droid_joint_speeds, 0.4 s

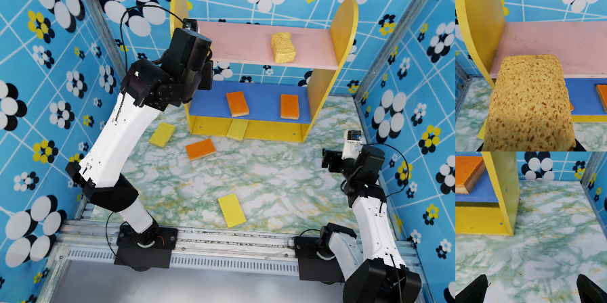R joints -14 47 27 -10 -12 -7, 296 -341 163, 87 0 -49, 0 -100 0, 89. L joints -40 92 128 -70 -34 -20, 346 136 451, 88 -1 -47, -2 -100 -2, 57. Camera -175 25 871, 53 2 -85, 6 -100 1

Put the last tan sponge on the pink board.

[0.00, 0.00, 0.00, 0.00, 0.00, 0.00, 0.05, 0.11, 0.12, 0.07, 0.23, 0.18, 0.17, 0.44]
